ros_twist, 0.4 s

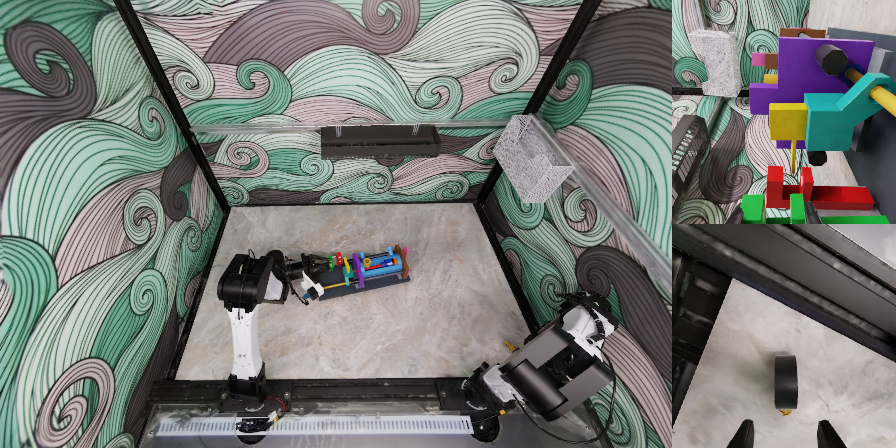R 93 -475 80, -6 -2 -100, -47 88 1, 36. L 378 102 96, 24 -97 -2, -5 0 -100, 32. Camera -114 61 905, 64 1 -77, -1 -100 -2

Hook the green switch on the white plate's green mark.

right_twist: {linear: {x: 0.000, y: 0.000, z: 0.000}, angular: {x: 0.00, y: 0.00, z: 0.00}}
right_gripper: {position: 0.036}
left_twist: {linear: {x: 0.001, y: 0.002, z: 0.000}, angular: {x: 0.00, y: -0.01, z: -0.01}}
left_gripper: {position: 0.000}
